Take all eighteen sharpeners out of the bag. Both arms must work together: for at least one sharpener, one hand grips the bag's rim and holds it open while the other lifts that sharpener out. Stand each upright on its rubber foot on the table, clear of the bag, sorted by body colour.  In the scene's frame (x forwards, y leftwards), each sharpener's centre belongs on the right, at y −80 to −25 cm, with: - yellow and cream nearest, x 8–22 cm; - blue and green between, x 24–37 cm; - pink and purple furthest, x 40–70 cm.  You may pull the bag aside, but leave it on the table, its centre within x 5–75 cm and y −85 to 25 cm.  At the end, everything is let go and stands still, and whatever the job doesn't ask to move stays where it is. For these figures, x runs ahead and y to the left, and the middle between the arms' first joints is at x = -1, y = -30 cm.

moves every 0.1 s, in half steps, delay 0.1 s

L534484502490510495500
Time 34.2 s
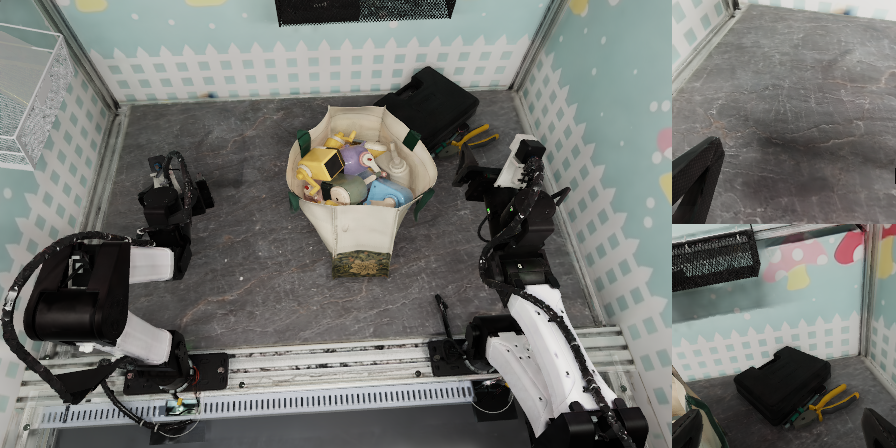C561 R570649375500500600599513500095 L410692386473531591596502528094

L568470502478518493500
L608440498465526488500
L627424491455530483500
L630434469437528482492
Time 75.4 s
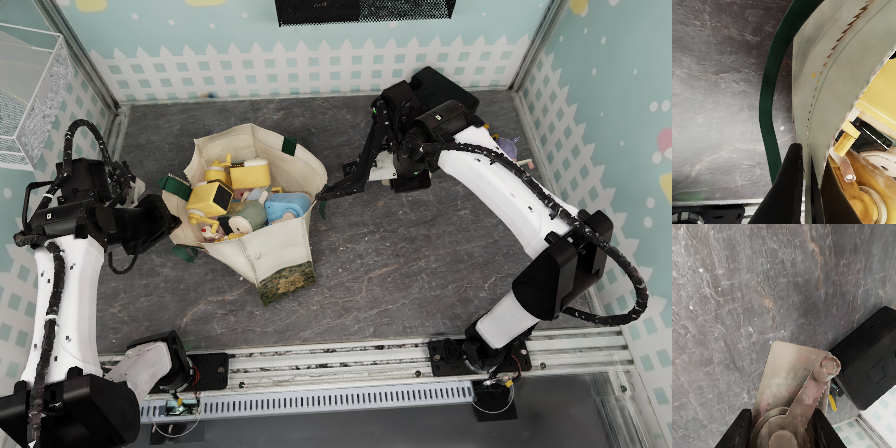C561 R536670371502593537482464591035 L423673347529582549581452534003

R657576419461504448490
R659568409459506448490
R662560399455506447490
R664546391453508445490
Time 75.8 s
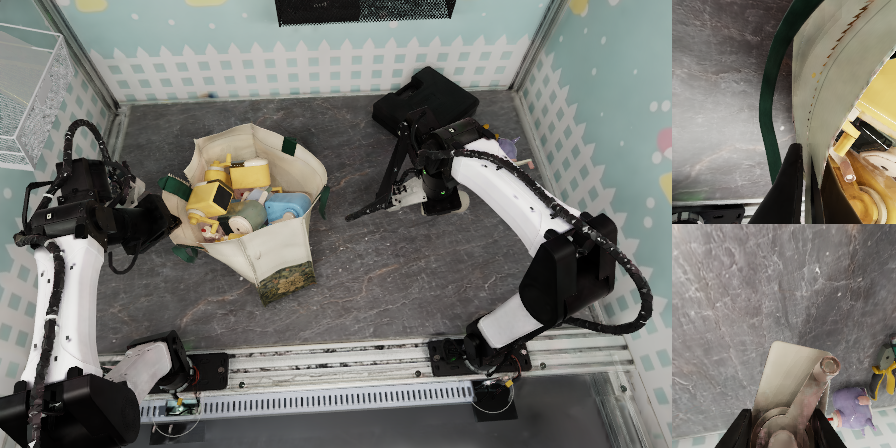C561 R556683363522595520483484597035 L423673347529582549581452534003

R667536387451508445490
R669520385451510441490
R671508385449510439490
R654510398455508441490
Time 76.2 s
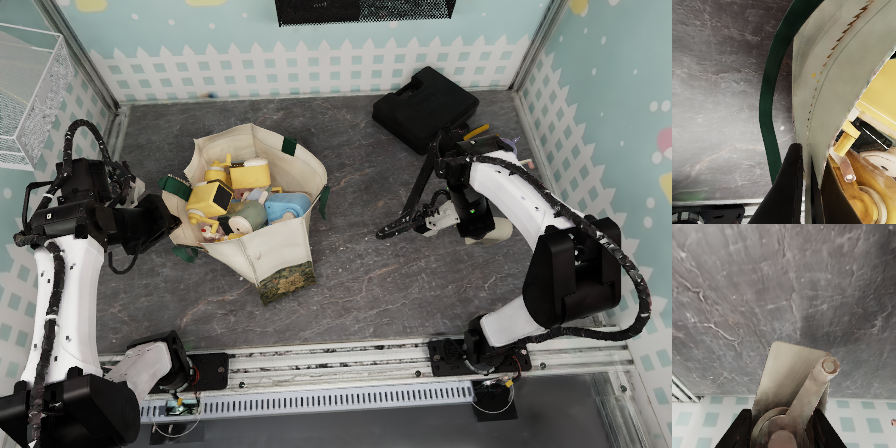C561 R578690352542591499492505600035 L423673347529582549581452534003

R639520408457506446490
R598538427464500458490
R565554448472494468490
R538556462477492479490
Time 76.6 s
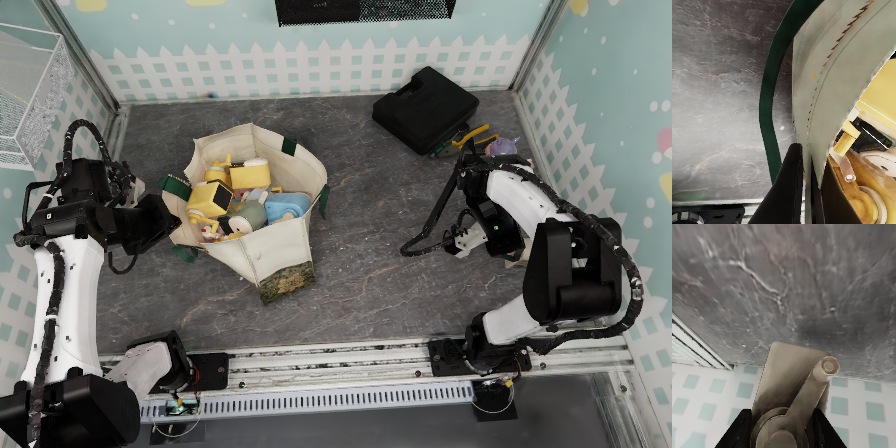C561 R595696343557580484503518598035 L423673347529582549581452534003

R528552468481492483490
R522538471483492485490
R518538469483494489490
R512532467482494493490
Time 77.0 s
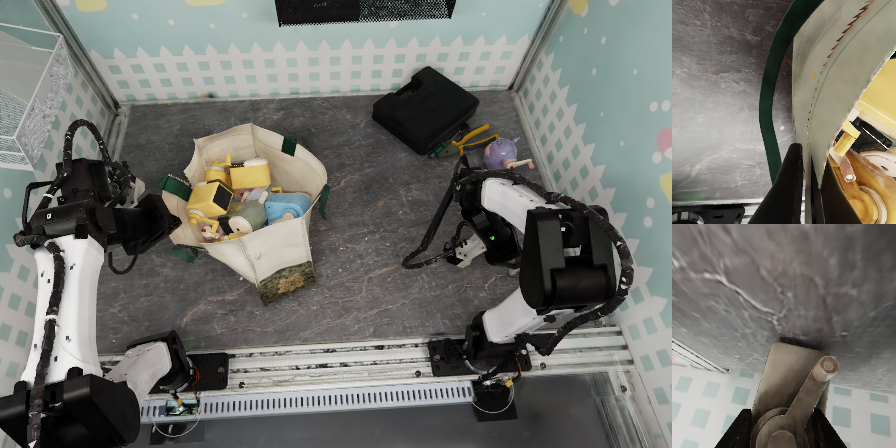C561 R598703342563576484502519598035 L423673347529582549581452534003

R506528464482496499490
R504526462482498501490
R502526462482500501490
R500526462482500501490
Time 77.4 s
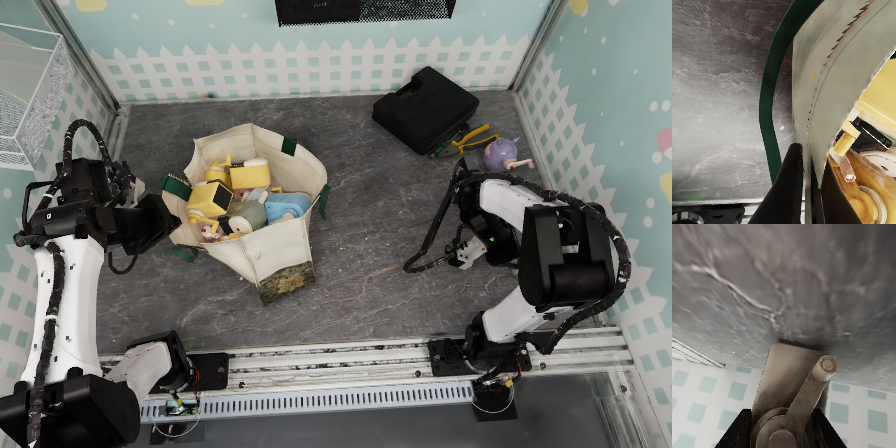C561 R599703343566574484501520598035 L423673347529582549580452534003

R502526462482500503490
R500526462482500503490
R500526462484500503490
R500526462484500503490
R500526462484500503490
R500526462484500503490
R500526462484500503490
R500526462484500503490
R500526462484500503490
R500526462484500503490
R500500500500500500490
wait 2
R500502494
R501504484492500500490
